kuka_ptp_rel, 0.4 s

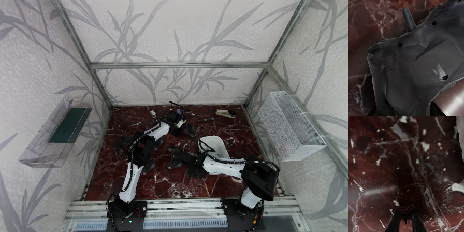R joints 56 99 54 -43 7 67, 177 -77 14, 12 -4 -99, -20 -98 1, 13. L joints -28 133 99 -28 8 14, 473 21 22, 35 -34 -87, -71 -71 0, 54. Camera -82 64 912, 62 -2 -79, -2 -100 0

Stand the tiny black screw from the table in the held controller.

R: PTP_REL {A1 0.05, A2 -0.90, A3 -0.56, A4 0.21, A5 -0.04, A6 -0.35}
R: GRIP(0.0)
L: GRIP(12.4)
